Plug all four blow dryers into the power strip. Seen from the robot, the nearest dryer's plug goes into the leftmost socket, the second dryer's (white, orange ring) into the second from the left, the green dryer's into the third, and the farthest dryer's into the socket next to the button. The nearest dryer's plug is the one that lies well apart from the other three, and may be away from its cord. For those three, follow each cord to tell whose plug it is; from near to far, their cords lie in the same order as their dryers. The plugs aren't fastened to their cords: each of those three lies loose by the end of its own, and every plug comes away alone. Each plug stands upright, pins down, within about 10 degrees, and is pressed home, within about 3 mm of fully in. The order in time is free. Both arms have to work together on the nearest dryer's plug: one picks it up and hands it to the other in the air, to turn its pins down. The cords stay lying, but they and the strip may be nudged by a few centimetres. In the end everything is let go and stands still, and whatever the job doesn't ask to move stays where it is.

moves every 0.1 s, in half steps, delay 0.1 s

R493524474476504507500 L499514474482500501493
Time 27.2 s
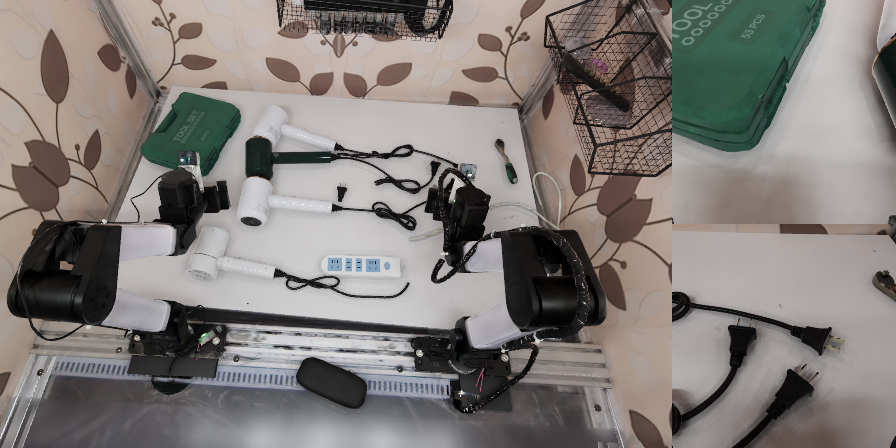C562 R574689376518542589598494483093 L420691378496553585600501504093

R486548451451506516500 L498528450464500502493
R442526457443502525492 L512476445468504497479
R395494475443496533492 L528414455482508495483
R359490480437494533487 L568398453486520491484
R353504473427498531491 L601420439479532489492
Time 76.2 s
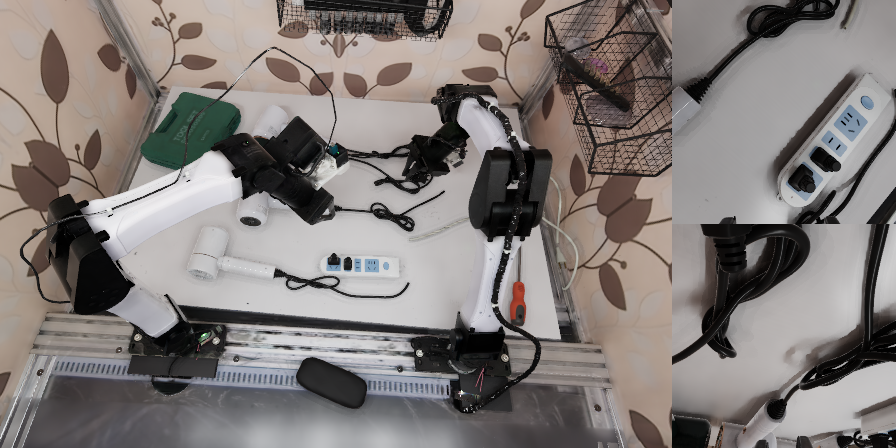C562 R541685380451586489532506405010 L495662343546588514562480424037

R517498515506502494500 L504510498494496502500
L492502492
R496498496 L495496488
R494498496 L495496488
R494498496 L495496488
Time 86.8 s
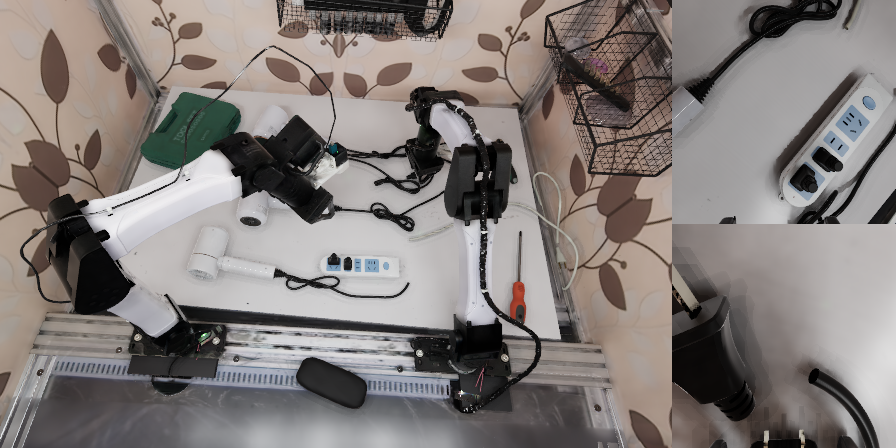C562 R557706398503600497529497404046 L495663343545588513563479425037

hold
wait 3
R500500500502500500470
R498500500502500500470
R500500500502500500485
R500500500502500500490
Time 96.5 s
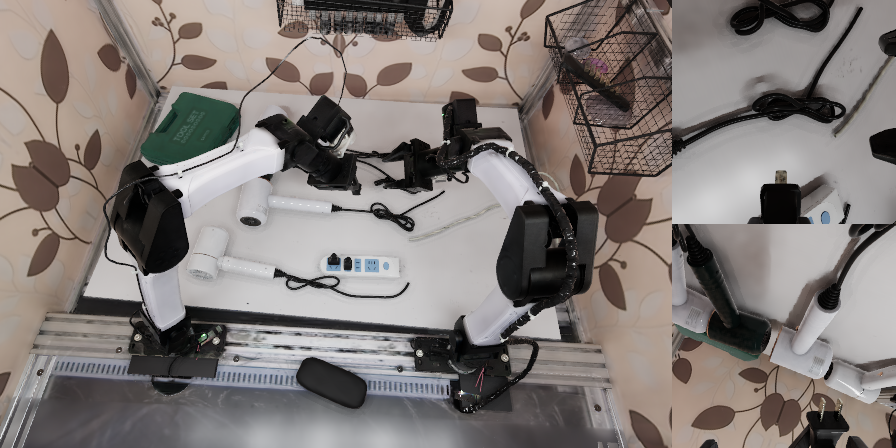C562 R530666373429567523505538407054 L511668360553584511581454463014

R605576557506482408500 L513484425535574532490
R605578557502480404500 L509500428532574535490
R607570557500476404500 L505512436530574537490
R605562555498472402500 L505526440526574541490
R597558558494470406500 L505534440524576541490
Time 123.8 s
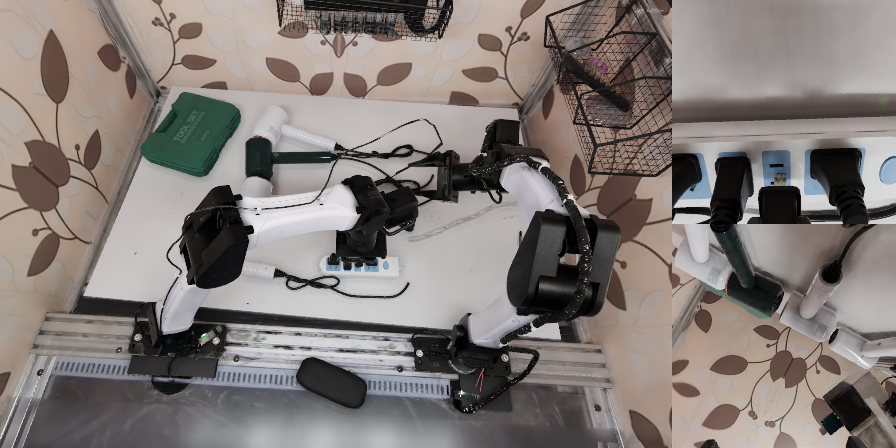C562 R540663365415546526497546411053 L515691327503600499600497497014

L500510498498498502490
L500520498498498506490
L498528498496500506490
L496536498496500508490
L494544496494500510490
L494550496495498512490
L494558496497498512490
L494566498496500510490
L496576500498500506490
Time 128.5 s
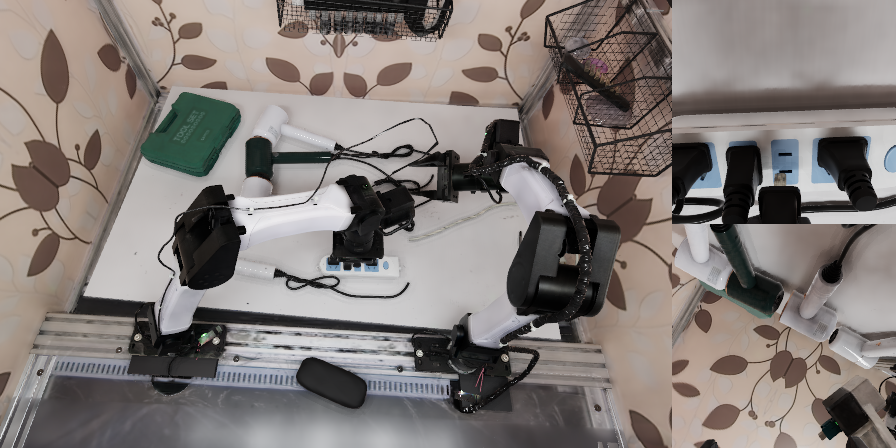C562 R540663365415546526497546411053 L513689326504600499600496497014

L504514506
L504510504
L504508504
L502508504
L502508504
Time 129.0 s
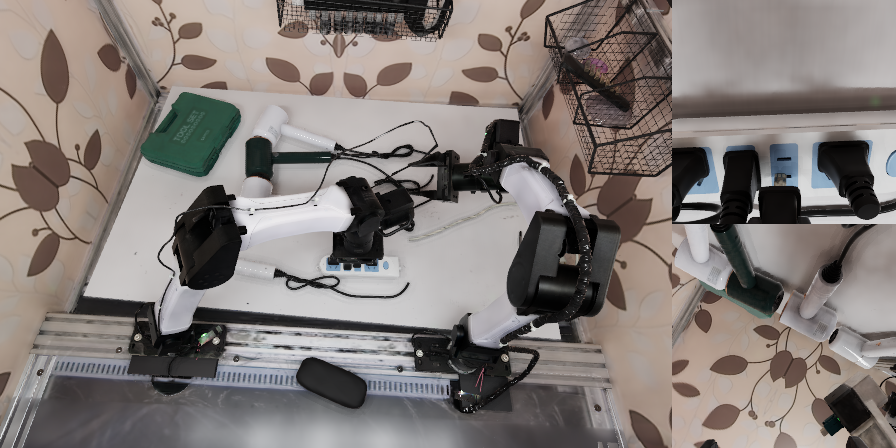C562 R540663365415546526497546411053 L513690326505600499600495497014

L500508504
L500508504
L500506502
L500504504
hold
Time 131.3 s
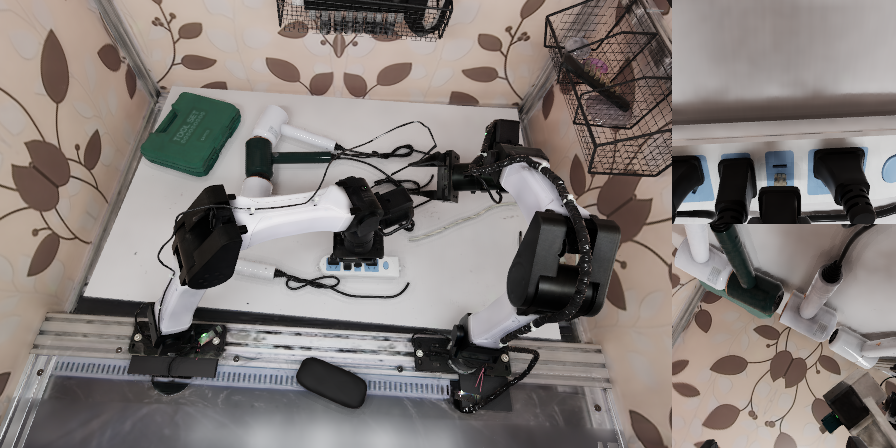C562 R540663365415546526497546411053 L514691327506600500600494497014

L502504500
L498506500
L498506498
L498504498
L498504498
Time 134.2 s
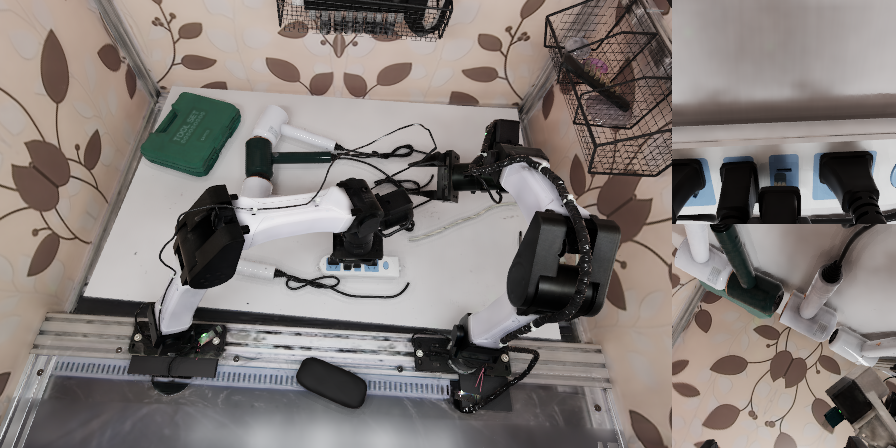C562 R540663365415546526497546411053 L514692326505600499600495497014

L510490504
L508492504
L504496502
L504496502
L502496502
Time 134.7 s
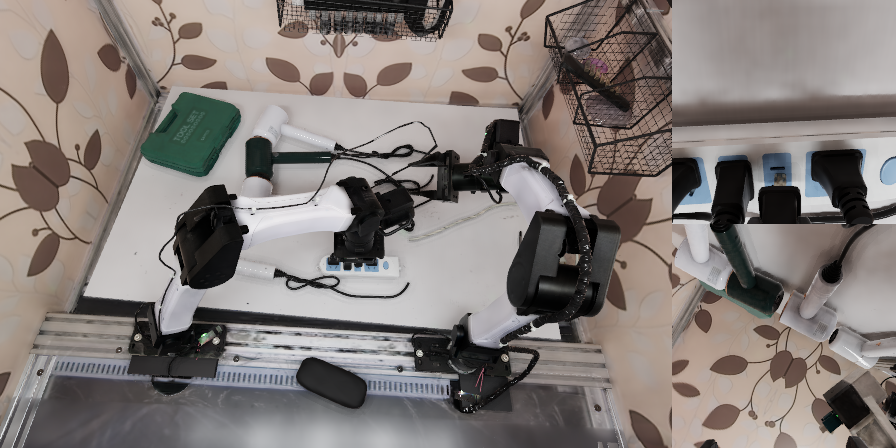C562 R540663365415546526497546411053 L514691327506600500600494497014

L502496502
hold
hold
L500506500
L500506500
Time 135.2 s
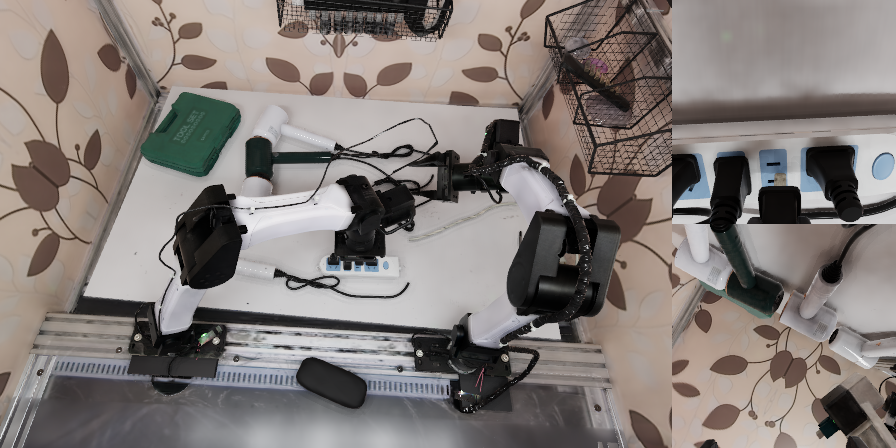C562 R540663365415546526497546411053 L515690327507600500600493497014

L500508500
L500508500
L500508500
L500508500
L496514498
L492518496
L494516496
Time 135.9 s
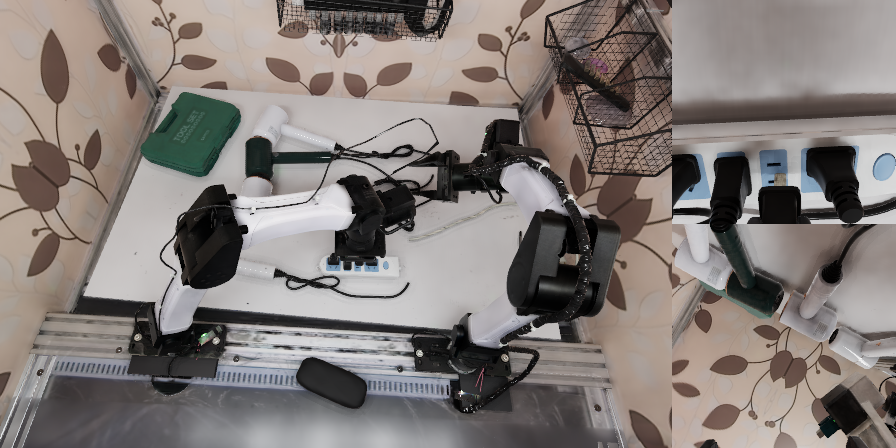C562 R540663365415546526497546411053 L515690327506600500600494497014

L492516496
L498510498
L498508498
L496508498
L496508498
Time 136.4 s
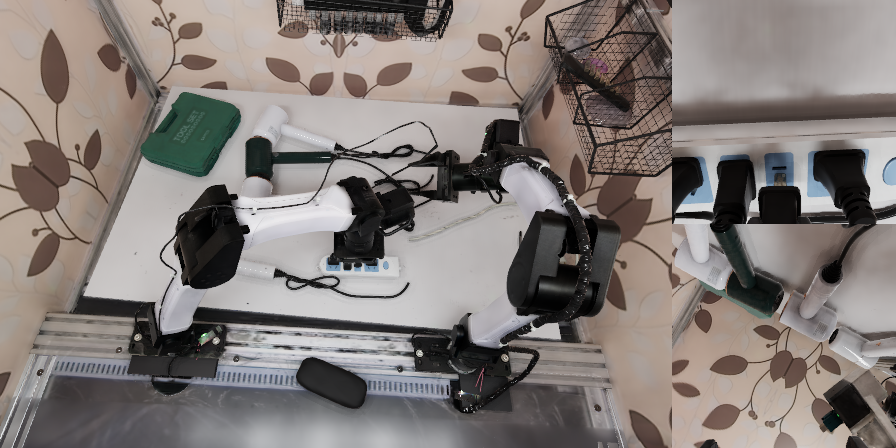C562 R540663365415546526497546411053 L514691327505600499600495497014

L496508498
L498504498
hold
hold
hold
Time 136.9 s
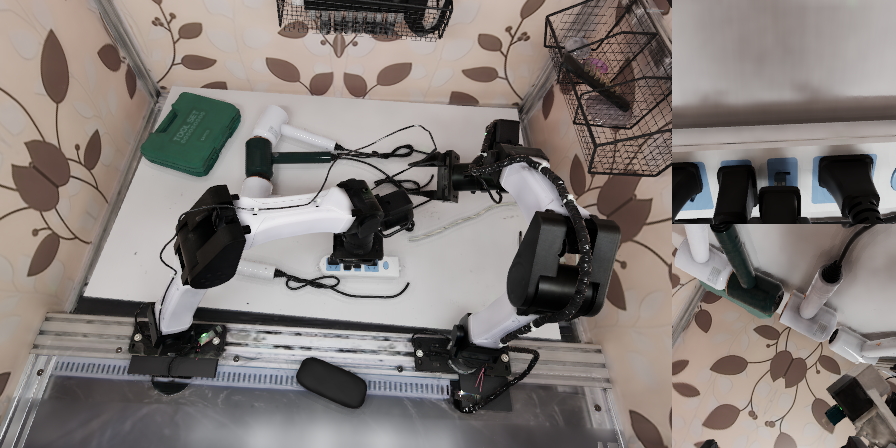C562 R540663365415546526497546411053 L514693327505600499600495497014

L500496500
L498496500
L500496500
L500496500
L500494500
L500494500
L500488500
L500480500
L502482502
L504484504
L504484504
L504486504
L504488504
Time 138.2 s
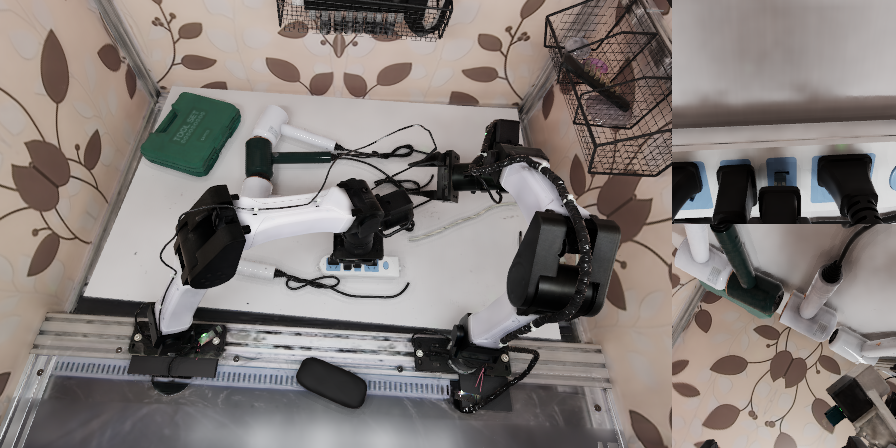C562 R540663365415546526497546411053 L514692327505600499600495497014

L504488502
L504488504
L504488504
L504490502
L502496502
hold
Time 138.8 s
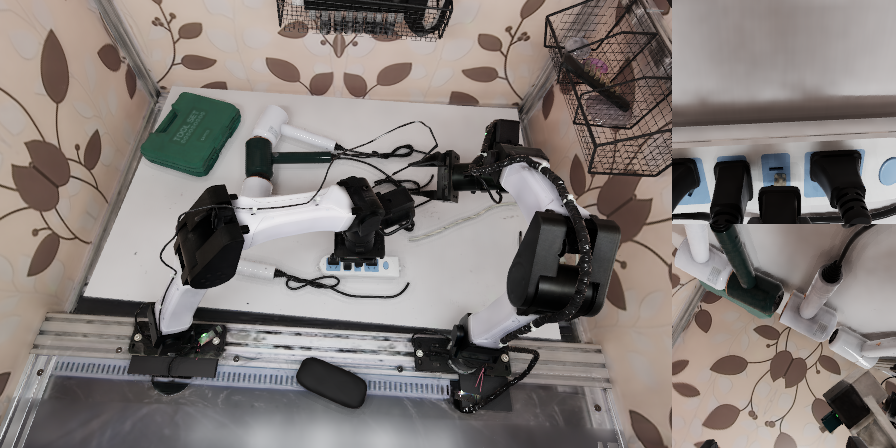C562 R540663365415546526497546411053 L515691327506600500600494497014

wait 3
L498510498498500502490
L496520496498500506490
L494526496496500508490
L494532496496500508490
L494538496494500510490
L492544496494500510490
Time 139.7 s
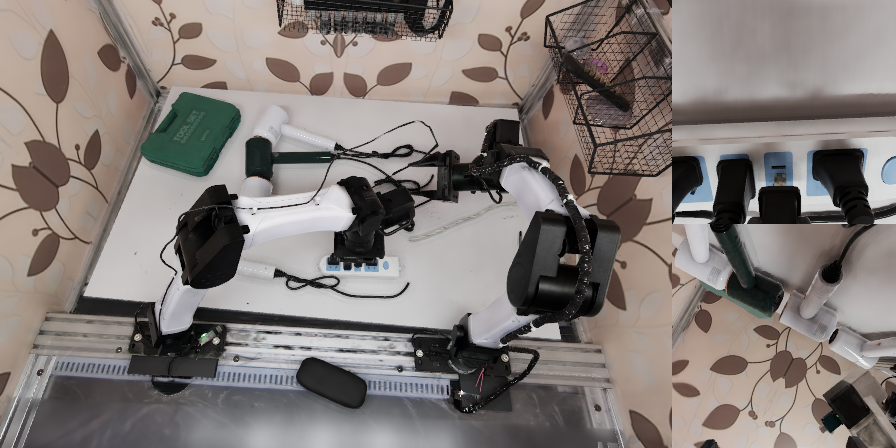C562 R540663365415546526497546411053 L514691327505600499600495497014

L494548496496500510490
L496550498498500508490
L498560498498500506490
L500572500500500508490
L496566498500500508490
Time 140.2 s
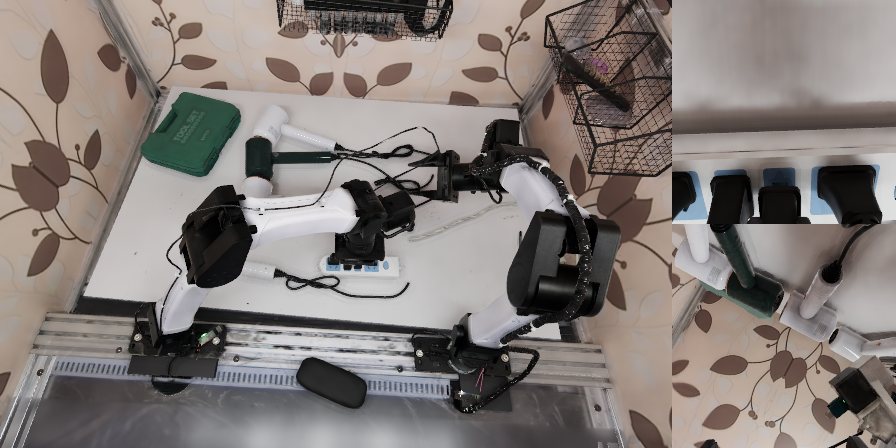C562 R540663365415546526497546411053 L514695327503600498600497497014

L496560498498500508490
L496560498498500508490
L496558498498500508490
L496558498498500508490
L496558498498500508490
L496556498498500508490
L496556498498500508490
L496558498498500508490
L496556498498500508490
L496556498498500508490
L496556498498500508490
L496556498498500508490
L496556498498500508490
L496556498498500508490
L496556498498500508490
L500500500500500500490
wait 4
L500528500
L500554500
L500566500
L500572500
L500566500
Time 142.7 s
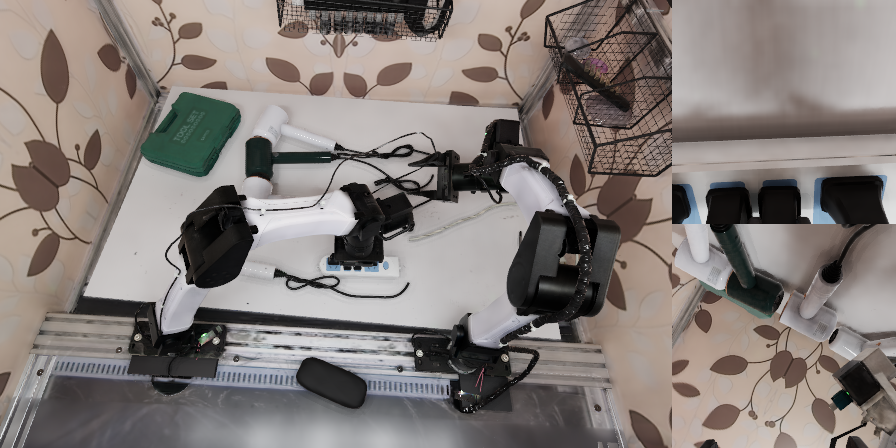C562 R540663365415546526497546411053 L514696327504600499600495497014

L500564500
L500566500
L500566500
L500566500
L500566500
L500564500
L500566500
L500566500
L502564500
L502564500
L502564500
L500564500
L500500500500500500490
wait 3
L492502496498500504514
L482502491496500508505
L475480489494500510500
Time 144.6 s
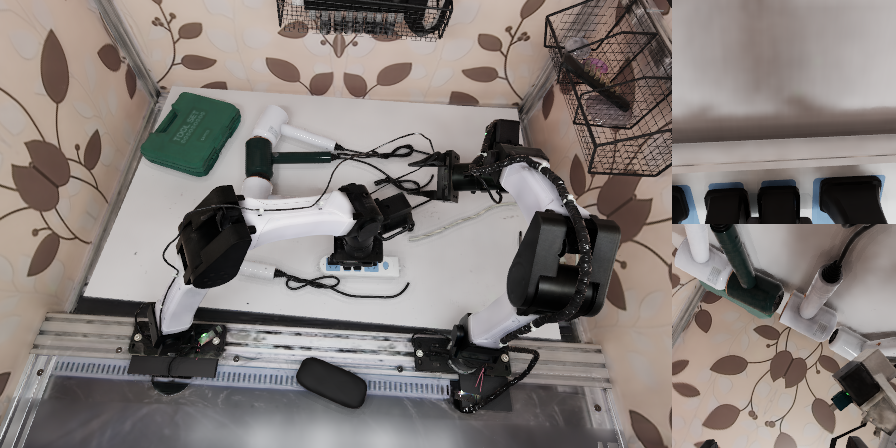C562 R540663365415546526497546411054 L514696327506600500600494497019

L469460485493500514500
L482426491496500508500
L494398496498500502500
L502402500502500498500
L504414502502500496500
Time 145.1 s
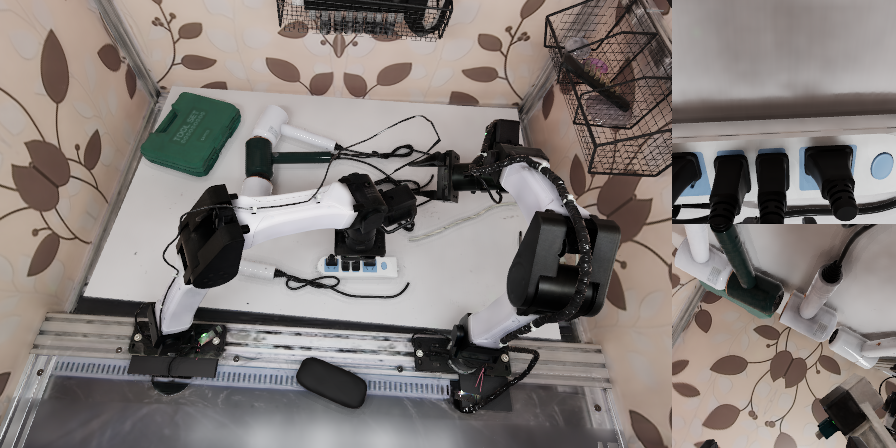C562 R540663365415546526497546411054 L515687327505600499600495497019

L492448496
L486470495
L484484493
L488484495
L492484496
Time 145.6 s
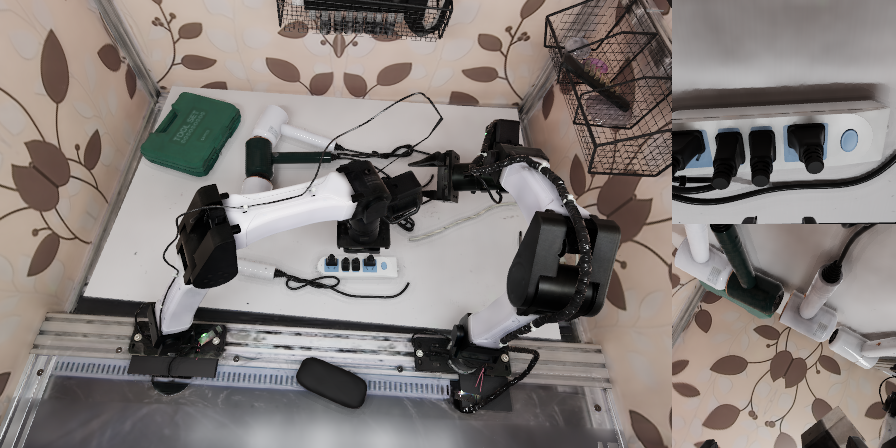C562 R540663365415546526497546411054 L516681328506600500600494497019

L492484496
L496484498
L498486498
L500488500
L500490500
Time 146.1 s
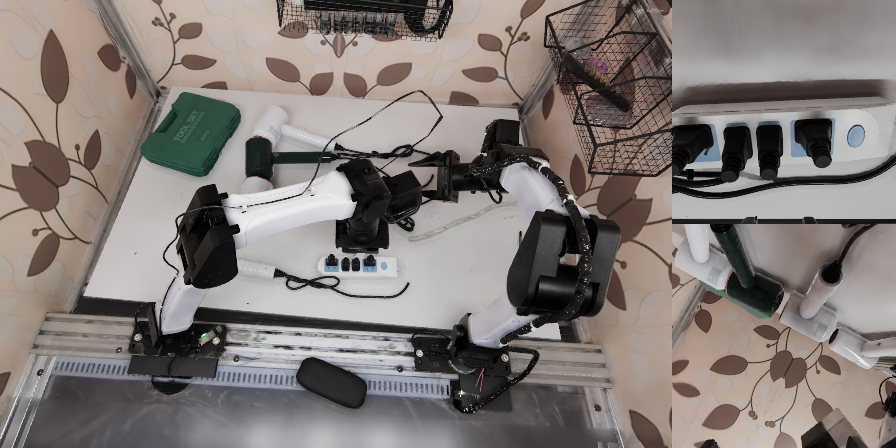C562 R540663365415546526497546411054 L515680327505600499600495497019

L500490500
L502490500
L502492500
L502492500
L502494500
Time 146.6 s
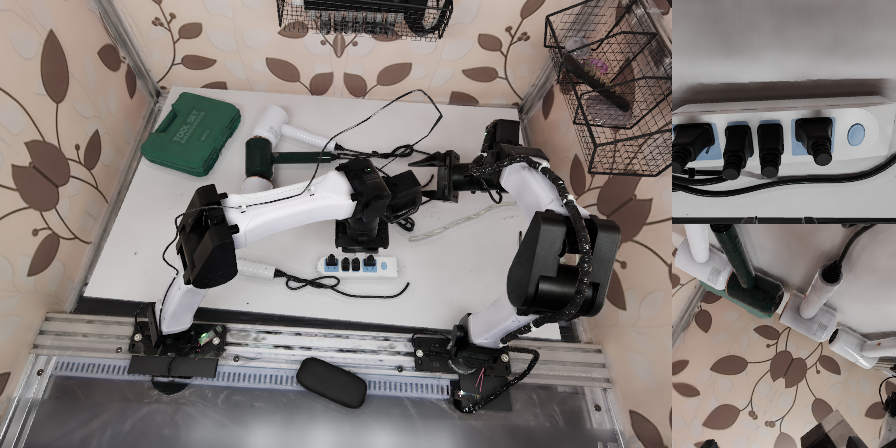C562 R540663365415546526497546411054 L515679327505600499600495497019

hold
hold
hold
hold
hold
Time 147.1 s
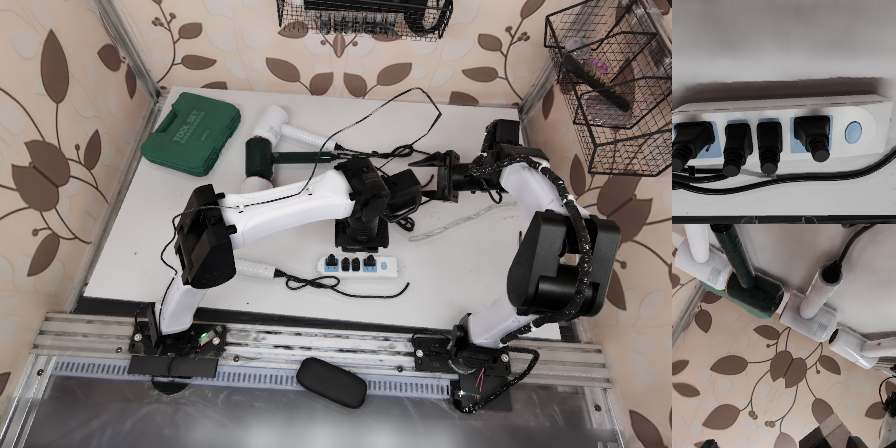C562 R540663365415546526497546411054 L515678327505600499600495497019

hold
hold
hold
hold
hold
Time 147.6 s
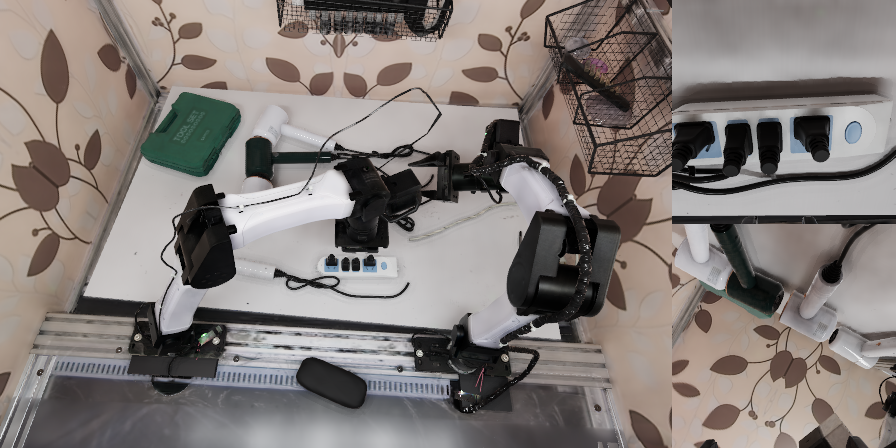C562 R540663365415546526497546411054 L515678327505600499600495497019

hold
hold
hold
hold
hold
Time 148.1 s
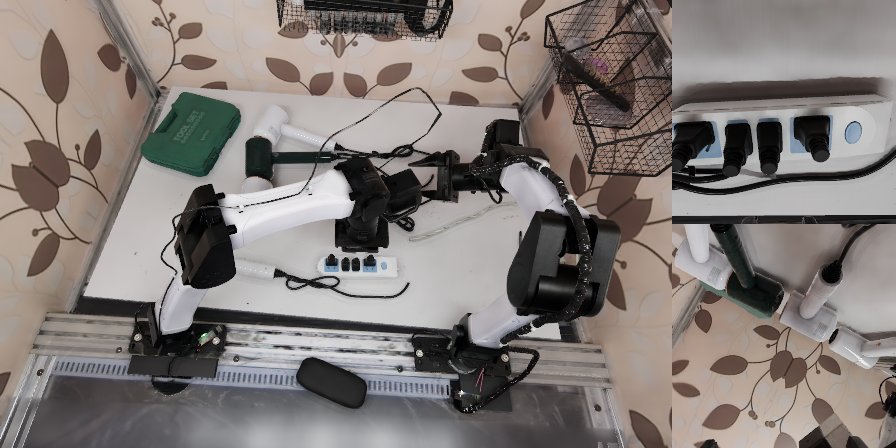C562 R540663365415546526497546411054 L515678327505600499600495497019

done
